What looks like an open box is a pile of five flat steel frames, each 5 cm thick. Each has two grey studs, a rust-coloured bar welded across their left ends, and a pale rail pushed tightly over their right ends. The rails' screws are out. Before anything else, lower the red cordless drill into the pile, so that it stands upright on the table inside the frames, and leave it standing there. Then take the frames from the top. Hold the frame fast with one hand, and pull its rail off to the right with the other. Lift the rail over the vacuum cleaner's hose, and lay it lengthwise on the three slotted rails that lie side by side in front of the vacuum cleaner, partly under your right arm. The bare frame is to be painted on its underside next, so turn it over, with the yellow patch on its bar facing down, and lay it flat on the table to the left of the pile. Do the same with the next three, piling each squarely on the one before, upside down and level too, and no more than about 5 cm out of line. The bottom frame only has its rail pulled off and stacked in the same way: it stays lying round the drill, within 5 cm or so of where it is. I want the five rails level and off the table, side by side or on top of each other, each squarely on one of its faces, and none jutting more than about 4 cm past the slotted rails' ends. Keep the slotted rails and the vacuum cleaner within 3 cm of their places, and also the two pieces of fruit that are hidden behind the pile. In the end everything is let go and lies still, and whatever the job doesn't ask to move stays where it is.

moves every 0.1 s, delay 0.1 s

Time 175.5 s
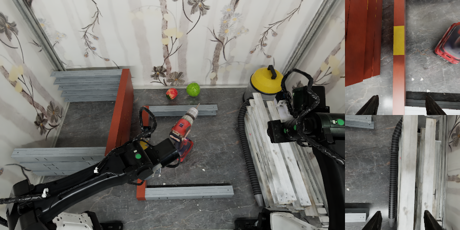C555 R586647339507589545599489506052 L475674328486585551599515503059

hold
hold
hold
hold
hold
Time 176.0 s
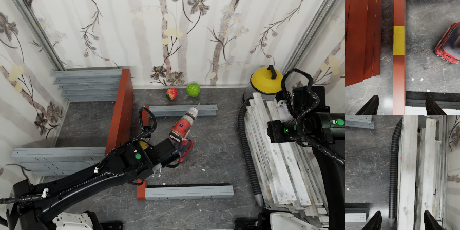C555 R586647339507589545599489506052 L475674328486585551599515503059

hold
hold
hold
hold
hold
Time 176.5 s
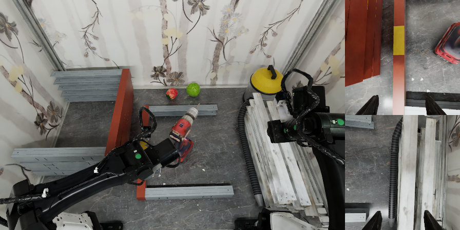C555 R586647339507589545599489506053 L475674328486585551599515503059

done
